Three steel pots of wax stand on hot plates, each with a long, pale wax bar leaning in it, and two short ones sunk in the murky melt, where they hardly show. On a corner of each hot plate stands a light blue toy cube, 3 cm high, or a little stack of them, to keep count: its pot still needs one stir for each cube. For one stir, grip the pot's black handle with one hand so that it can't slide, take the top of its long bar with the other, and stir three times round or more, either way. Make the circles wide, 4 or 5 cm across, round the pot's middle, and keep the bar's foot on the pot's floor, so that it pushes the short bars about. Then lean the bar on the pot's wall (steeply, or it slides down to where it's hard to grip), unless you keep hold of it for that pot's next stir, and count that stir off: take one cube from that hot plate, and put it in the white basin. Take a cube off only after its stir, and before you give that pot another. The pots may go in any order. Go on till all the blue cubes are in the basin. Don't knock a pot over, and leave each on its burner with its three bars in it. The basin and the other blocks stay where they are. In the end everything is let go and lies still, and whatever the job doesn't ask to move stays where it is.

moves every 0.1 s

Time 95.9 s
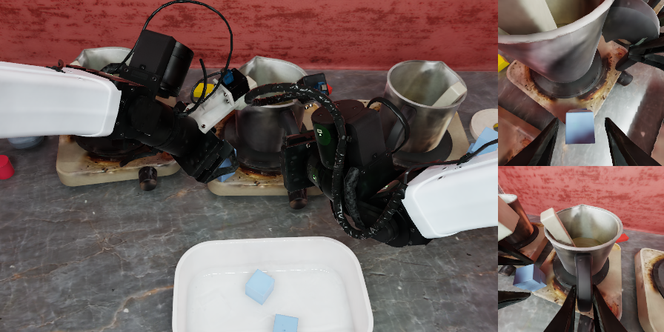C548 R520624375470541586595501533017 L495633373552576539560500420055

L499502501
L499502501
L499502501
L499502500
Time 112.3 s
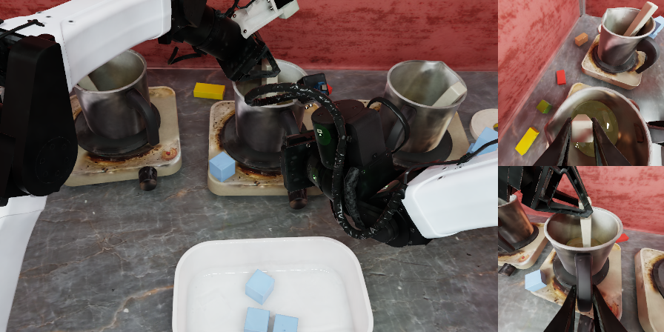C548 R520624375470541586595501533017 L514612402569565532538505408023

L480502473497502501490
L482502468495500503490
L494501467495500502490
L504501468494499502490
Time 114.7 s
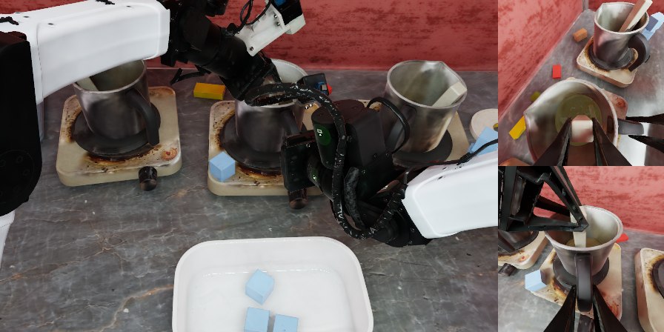C548 R520624375470541586595501533017 L516612393564567538546506412023

L521499514492489499490
L510499525494488499490
L497500526494489500490
L489500525495489500490
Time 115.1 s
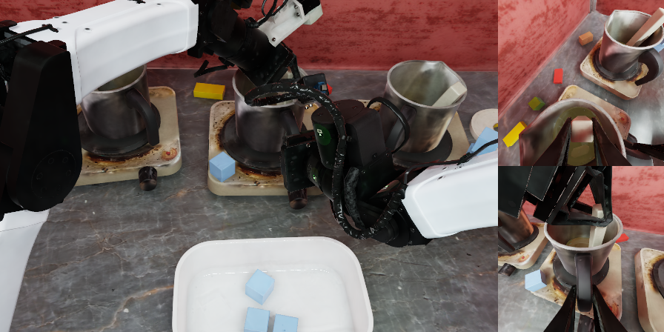C548 R520624375470541586595501533017 L521613399561568541553503415023

L478500518495490500490
L471501513496491501490
L469501501496493501490
L469501491496494501490
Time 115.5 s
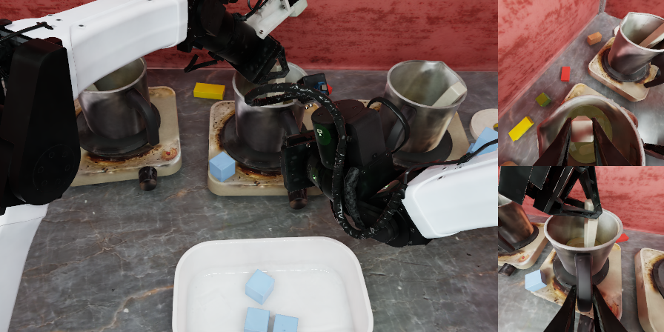C548 R520624375470541586595501533017 L516613402560567543557500418023

L471501480497495502490
L475501474496495503490
L489501472496496503490
L501501472496497502490
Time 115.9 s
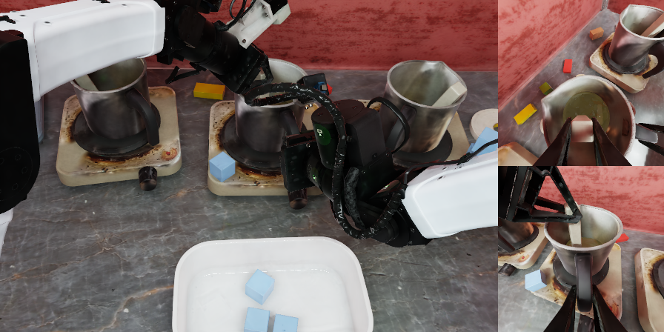C548 R520624375470541586595501533017 L510613397558568546560502420023

L512500478496497502490
L521500480495498501490
L526499489494499500490
L528499498494500499490
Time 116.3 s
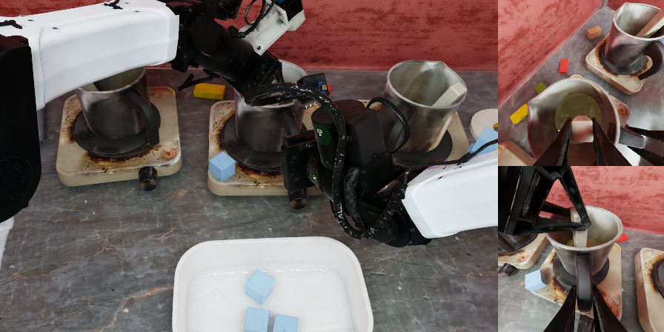C548 R520624375470541586595501533017 L516613394556569546561504421023

L521499513495499499490
L511499522496498499490
L499500522496498500490
L489500521496498500490
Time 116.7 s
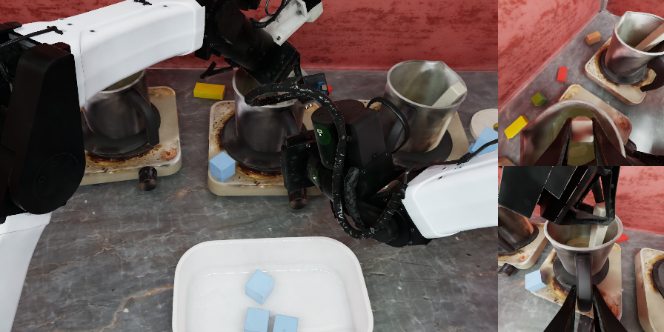C548 R520624375470541586595501533017 L521613400557569545561502420023

L478500515496499500490
L472501510497499500490
L471501498
L473501487
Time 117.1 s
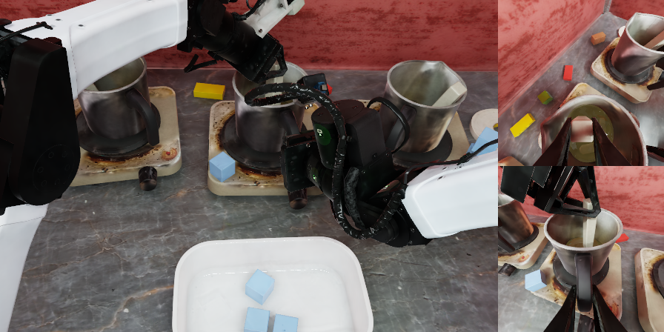C548 R520624375470541586595501533017 L516613403559567545560500420023

L478501478
L483501473497499502490
L490501479497499502490
L492500480500499497490
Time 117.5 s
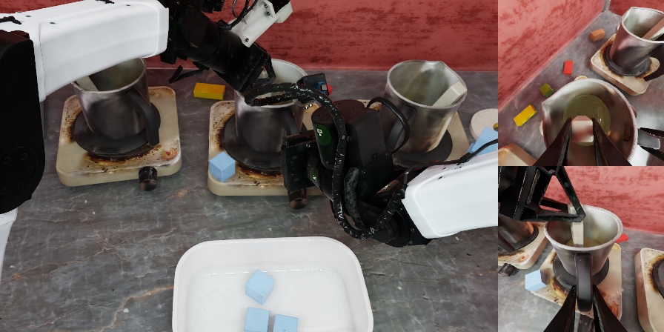C548 R520624375470541586595501533017 L511613398558567546561502421023

L493500482503499492490
L490500482505499489490
L491500484503500488490
L493501487501500488490
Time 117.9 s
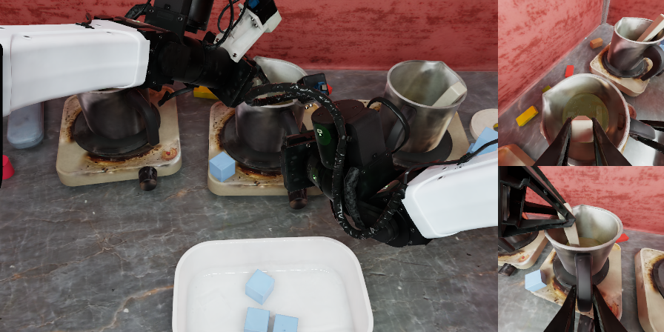C548 R520624375470541586595501533017 L509612394563556553561505421023

L494501488500501489490
L497501489499501492490
L497502489499501492490
L496502489500501492490
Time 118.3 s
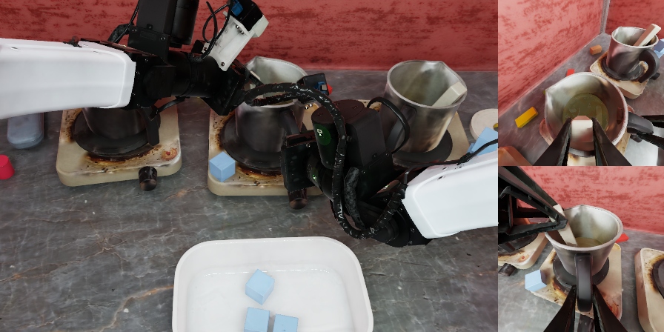C548 R520624375470541586595501533017 L507612393567549556562504422023

L495502489500501492490
L498502491498501494490
L501502492496501496490
L502501493495501497490
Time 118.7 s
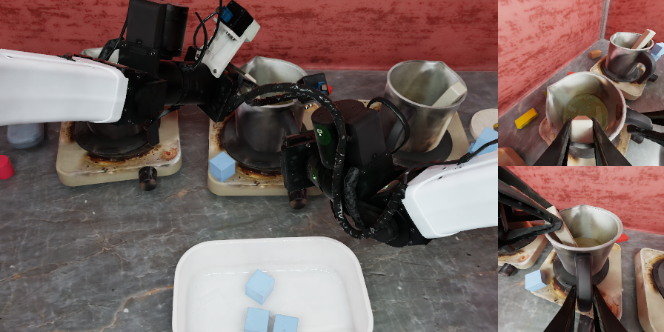C548 R520624375470541586594501533017 L505612392569544557562504422023

L501501494496501498490
L500501494496501498490
L501501494496501498490
L501501494496501498490
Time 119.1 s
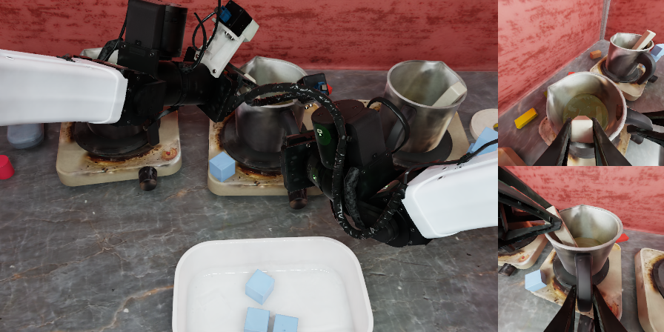C548 R520624375470541586594501533017 L505613392569543557563503422023

L501501494496501499490
L501501494497502499490
L501501495497502500490
L500501496
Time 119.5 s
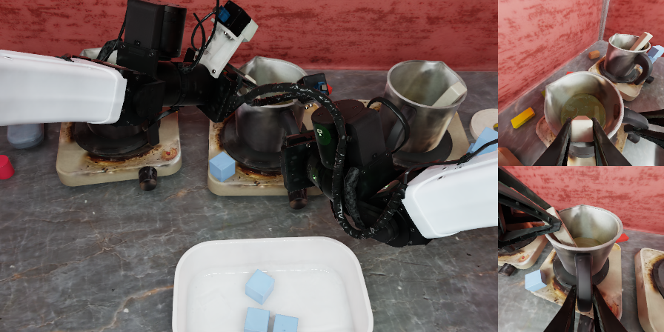C548 R520624375470541586594501533017 L505613391570544556562500422023

L500501497
L500501498
hold
hold
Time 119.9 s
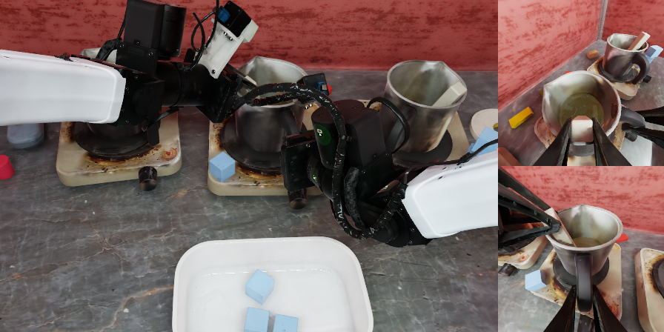C548 R520624375470541586594501533017 L505613391571544555561500421023

hold
hold
R500500500500501500531 L500501500500500501534
R500500500500501501531 L499501500500499501534
R501501500500501500525 L500500501501499500528
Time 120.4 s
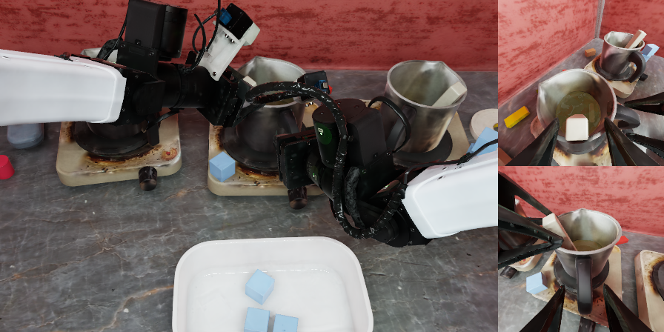C548 R520622375470539587595501533047 L506613389572545553560498420055

R502505499 L498498506502498500500
R502507498 L497498506502498500500
R502507498 L498498506502498500500
R502507498 L499498505502498500500
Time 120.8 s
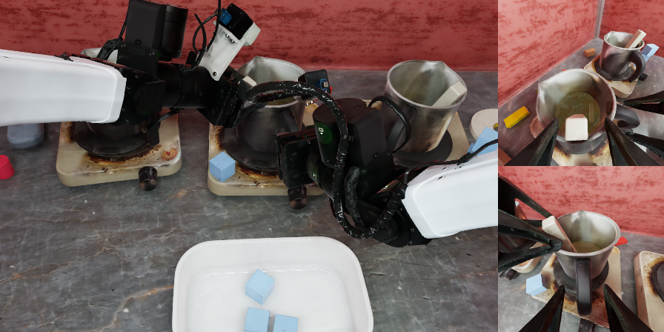C548 R520622375470539587595501532047 L506613389572545553560498420055

R502503495 L499495504
R503498493 L498492503
R504487487 L498486501
R505477482 L497479500
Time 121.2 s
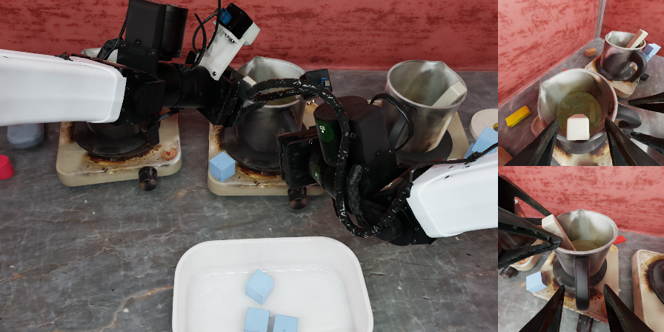C548 R521620374471540587595501532047 L506613389571546553561498421055

R511474481499498500500 L495473498
R518480482497497499500 L495468497502500500500
R530491486495496496500 L494466496503500499500
R538499489493494495500 L494466497504500499500
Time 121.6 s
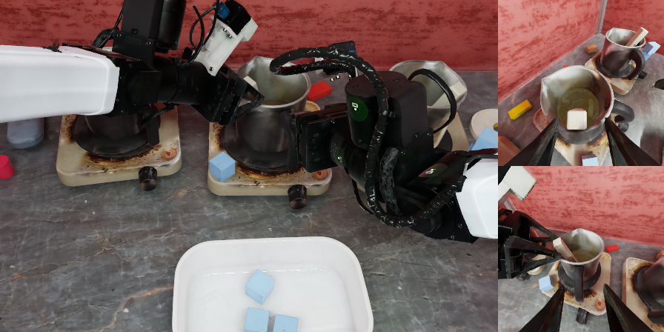C548 R526607371469536588594502533047 L504611387569550552562497422055

R537505492493493494500 L494470497505500498500
R535507493493490494500 L493476496505500499500
R532508493493487494500 L492481494504500499500
R534508493492486494500 L491485491504500500500
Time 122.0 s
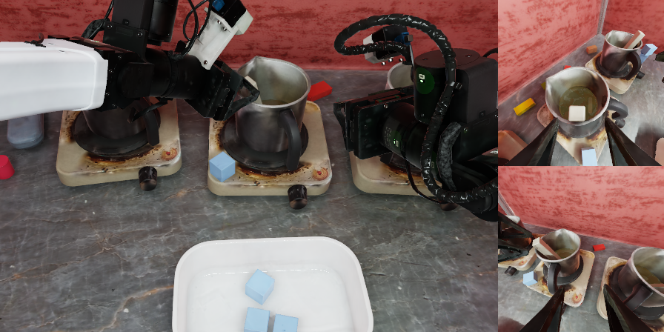C548 R541604373469539587594499534047 L502608386568551553563497422055

R534507493493485495500 L489493487502500501500
R532506493493483496500 L487499485501500502500
R529504494493482496500 L487502485501500503500
R528500496494482497500 L486506484500499504500
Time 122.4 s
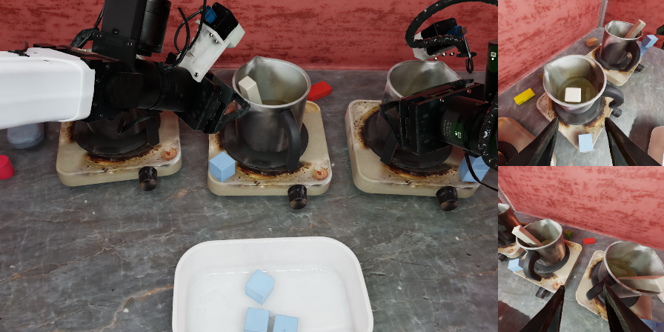C548 R557604374465546582591497541047 L498611380565555552564497423055

R526494498496481498500 L486508484500499505500
R526494499496481498500 L485509483499499505500
R527499500495482498500 L486511483499499505500
R527505500494482498500 L487512484499499505500
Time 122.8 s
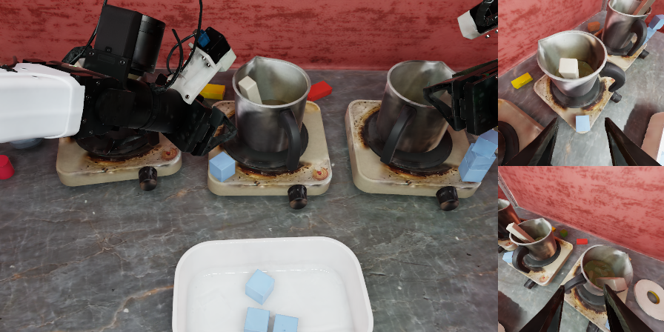C548 R570599377459547578587493549047 L494618374560563550566497425055

R526508500493482499500 L488513485499499505500
R524509501493483500500 L491514487500499504500
R519508501494485501500 L493513489500499503500
R514509500495486502500 L495510492501500502500
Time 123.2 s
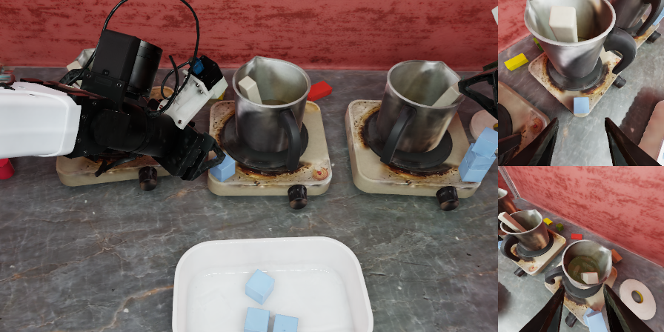C548 R582599381455551573582492557047 L489626369554570548569497427055

R506509497496489503500 L499502497
R503510499496490503500 L502501500504501500500
R500510501496491504500 L504501501504501500500
R501509504496493504500 L505503502504501500500
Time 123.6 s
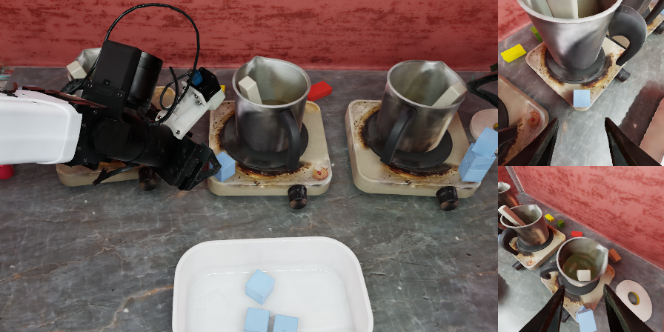C548 R586600383451553570579491561047 L488629368551572547570498428055

R501509503497494504500 L506503502504501499500
R498510502497495504500 L507504504504501499500
R495510502497495505500 L507506505503502498500
R493510504497495505500 L508506506503502498500
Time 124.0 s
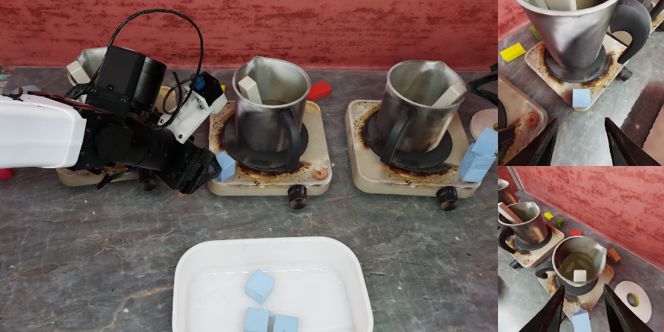C548 R587601384451554569578491562047 L488630368550572548570499428055

R492510505497495505500 L509507506502502498500
R492508503498496504500 L508505505503502498500
R493506501498496504500 L508502504503502498500
R493505500499496504500 L507498504503502498500
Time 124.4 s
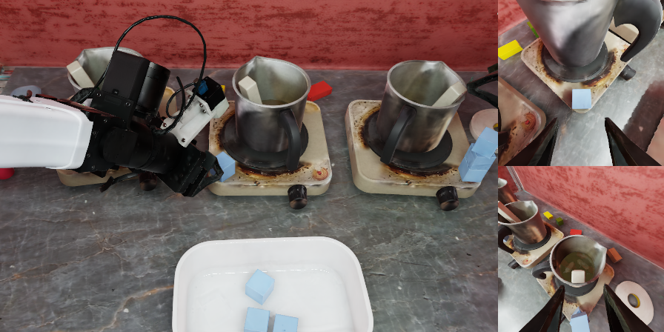C548 R587603385450554568578493563047 L489633369550573547570499428055

R493505500499496504500 L507498504503502497500
R492505500499496504500 L506498504503501497500
R493505500498496504500 L506498504503501497500
R493504500498496504500 L506499502502501498500
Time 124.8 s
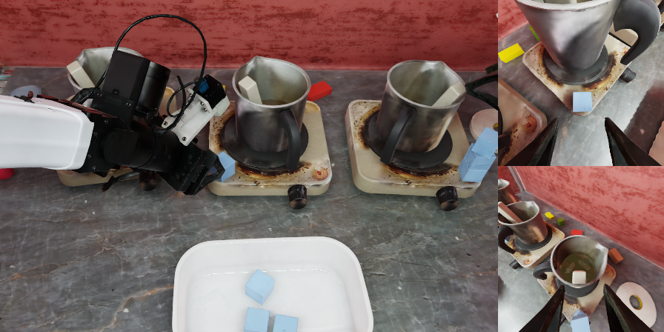C548 R586603386449554567577494564047 L489632370550571549570500428055

R495503499499497503500 L504500500
R496501498 L503500499
R497500498
R498500498
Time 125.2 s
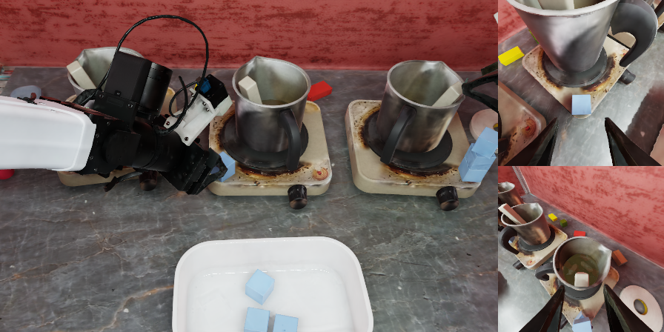C548 R585603386446553566575496565047 L490632370551570549569500428055

hold
hold
hold
hold
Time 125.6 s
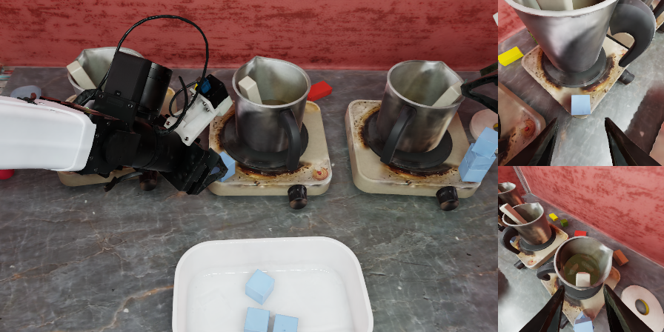C548 R585604385446553565575496566047 L490632370552570549569500428055

hold
L503507503
L506513506
L506513507
L507509508
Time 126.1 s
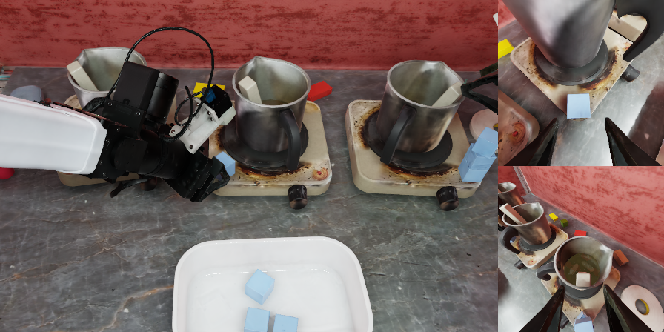C548 R585604385446553565575496566047 L491637370551572546568499427055

L507502510503499499500
L508500511504498498500
L507500511503498499500
L505500512503498499500
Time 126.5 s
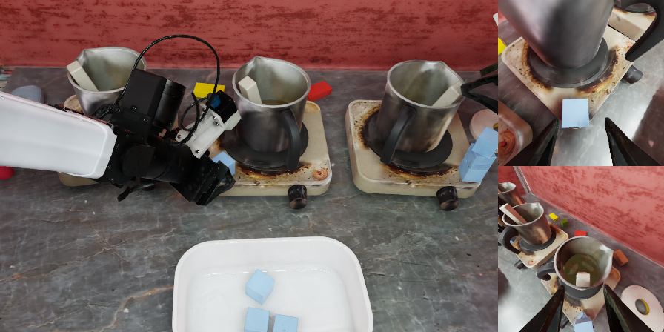C548 R585604385446553565575496566047 L493640370552572546568498427055

L504500512503498500500
L505499513504498499500
L505496513504498499500
L504493513504498499500
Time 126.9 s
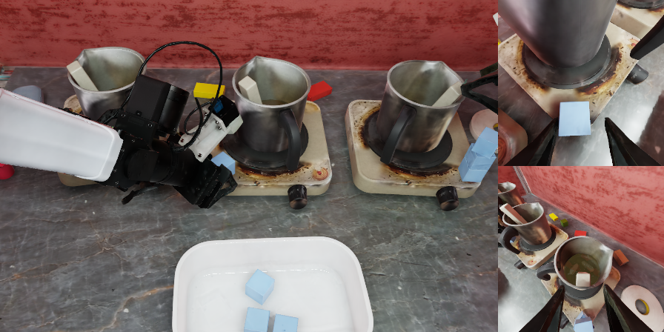C548 R585604385446553565575496566047 L494642371552572546568498427055

L503492511503498500500
L502492510503498500500
L502492510503498500500
L501492510503498500500
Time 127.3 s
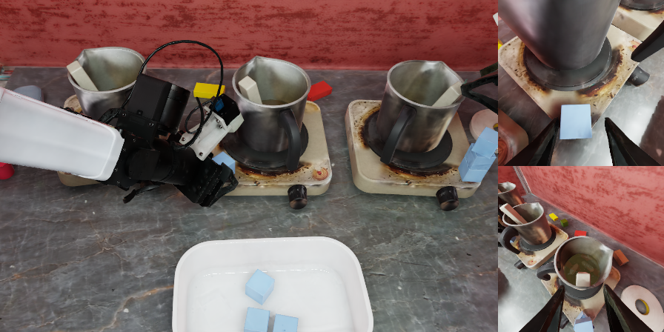C548 R585604385446553565575496566047 L494642372552571547569498427055

L501493508503498500500
L501496505
L500499502
hold
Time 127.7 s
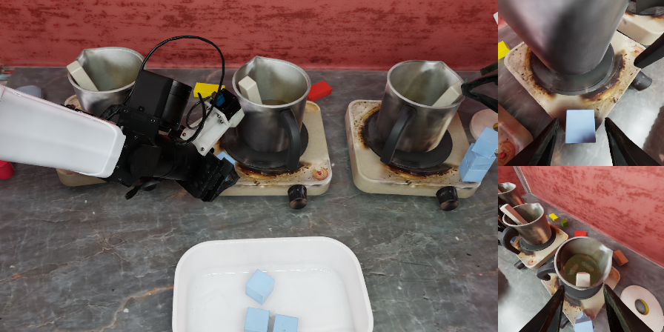C548 R585603385446553565575496566047 L494641374551571549570500428055

hold
hold
hold
hold
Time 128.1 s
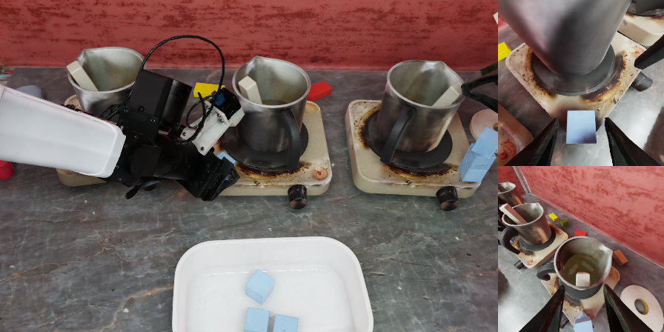C548 R585603385446553565575496566047 L494641374551570550570500428055

L500499500500500500460
L500500500500500500460
L500500500499500500477
L500500500499500500487
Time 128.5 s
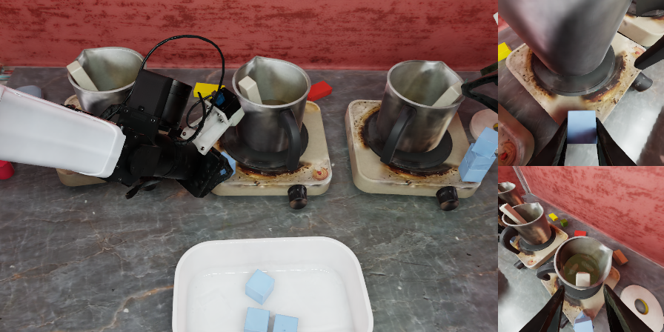C548 R585604385446553565575496565047 L495640374551570550570500428028

L500500500499500500487
L499501499499500500487
L499497498
L499491498
L500482497499501500490
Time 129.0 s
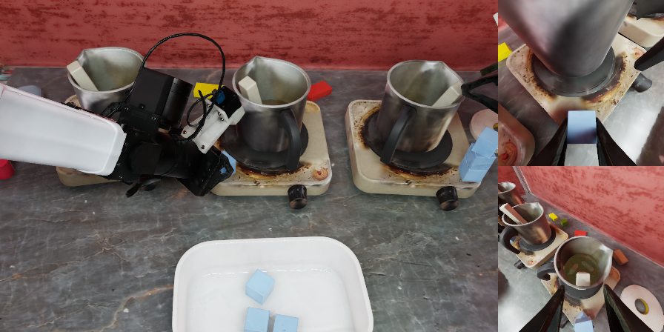C548 R585604385446553565575496566047 L495640374551571549570500429028

L501473496500502500490
L507466487500505500490
L513461477501508500490
L521465466501511501490
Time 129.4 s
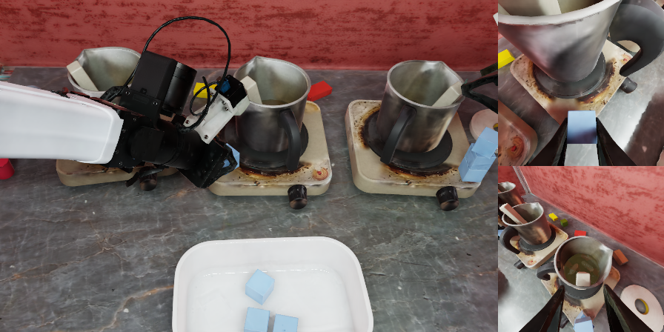C548 R585604385446553565575496566047 L497633371552571547568500426028

L523472460500514502490
L522478459499514503490
L520482460499515504490
L520482459499517504490
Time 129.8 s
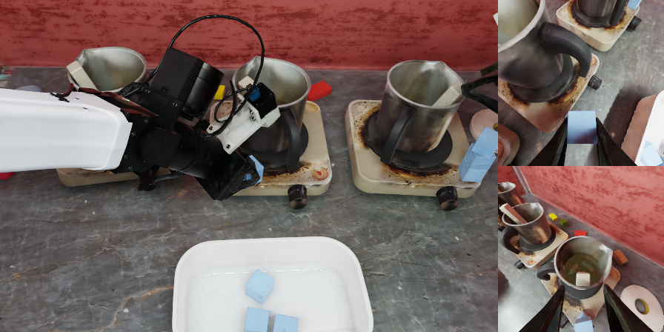C548 R585604385446553565575496566047 L506629360555574538557500418028

L521482459500517503490
L522483458500518503490
L522485457500519503490
L520486459500518503490
